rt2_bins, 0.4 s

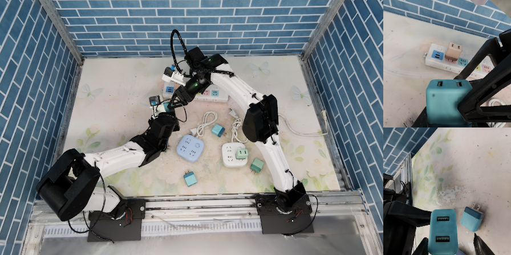R 364 98 150, -30 75 -58, 75 -19 -64, 47. L 336 116 136, 90 -12 -41, 0 -96 29, 40. Camera -131 50 901, 46 -3 -89, -3 -100 1

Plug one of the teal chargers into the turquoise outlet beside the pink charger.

0 125 135 122 129 128 128 126 128 129 128 129 129 128 255
